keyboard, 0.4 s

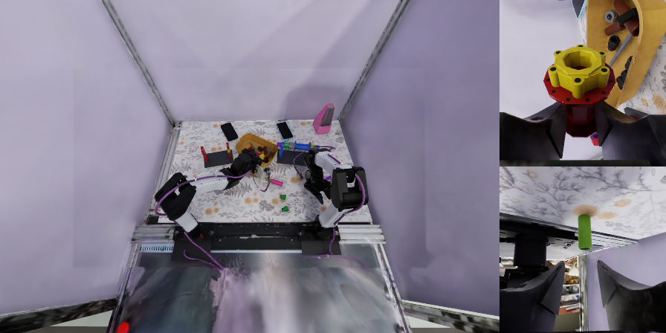R 351 869 321, 26 88 -41, 85 -1 53, 43. L 0 798 545, 52 40 75, -23 91 -33, 34. Camera 958, -2 86 51, 100 2 0

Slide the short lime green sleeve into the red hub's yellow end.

R> d10 f3 s12 k2 l1 x1 L> x34
